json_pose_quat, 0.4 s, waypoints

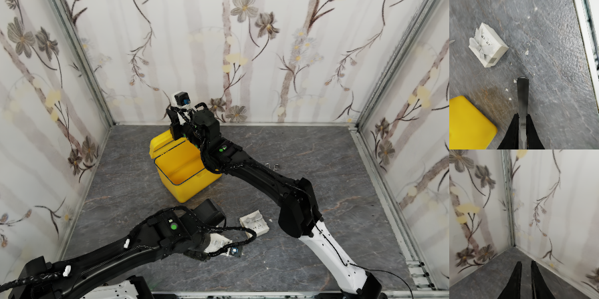R 502 237 307, 75 66 2, 66 -75 -2, 12. L 149 105 121, 25 -31 -92, -89 29 -34, 9. Camera -137 79 879, 64 -1 -77, -1 -100 1
{"right": {"position": [0.502, 0.237, 0.307], "rotation": [0.258, -0.659, -0.241, -0.665], "gripper": 0.012}, "left": {"position": [0.149, 0.105, 0.121], "rotation": [0.014, -0.561, 0.802, -0.204], "gripper": 0.009}}

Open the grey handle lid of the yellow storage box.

{"right": {"position": [0.507, 0.241, 0.265], "rotation": [0.243, -0.686, -0.256, -0.637]}, "left": {"rotation": [0.013, -0.561, 0.802, -0.204], "gripper": 0.004}}
